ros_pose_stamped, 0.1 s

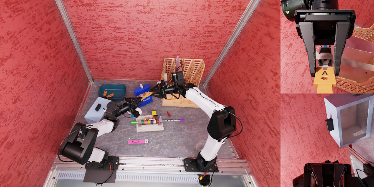R 365 10 273, 0 94 -33, -27 -32 -91, 26. L 310 80 265, 49 -86 14, -28 -30 -91, 15. Camera -135 86 872, 63 0 -77, 2 -100 2
right_pose: {position: {x: 0.3650, y: 0.0101, z: 0.2727}, orientation: {x: -0.808, y: 0.111, z: 0.077, w: 0.573}}
right_gripper: {position: 0.0256}
left_pose: {position: {x: 0.3103, y: 0.0797, z: 0.2647}, orientation: {x: -0.289, y: 0.590, z: -0.753, w: 0.042}}
left_gripper: {position: 0.0154}

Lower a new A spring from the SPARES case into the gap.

right_pose: {position: {x: 0.3650, y: 0.0102, z: 0.2730}, orientation: {x: -0.808, y: 0.111, z: 0.078, w: 0.574}}
right_gripper: {position: 0.0186}
left_pose: {position: {x: 0.3068, y: 0.0804, z: 0.2658}, orientation: {x: -0.286, y: 0.591, z: -0.753, w: 0.040}}
left_gripper: {position: 0.0067}
